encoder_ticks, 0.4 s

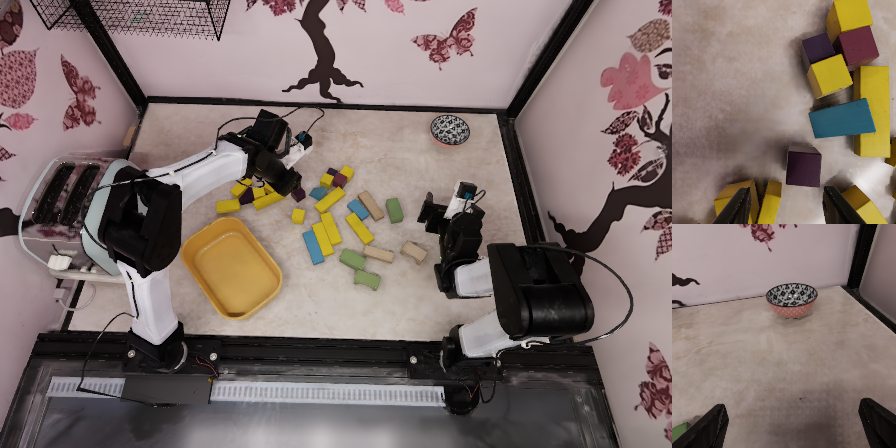R joints 4 90 12 62 10 6, 359 -313 98, 95 -13 -28, -15 -99 -5, 85. L joints -26 115 85 -34 9 19, 422 78 76, 33 -30 -89, -71 -70 -3, 43. Camera -94 -37 844, 46 -1 -89, 2 -100 2
2094,3078,2184,2752,2162,2114,85,1757,3362,3017,1658,2149,2260,43

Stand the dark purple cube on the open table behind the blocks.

2094,3078,2184,2752,2162,2114,85,1744,3408,3094,1589,2168,2283,42
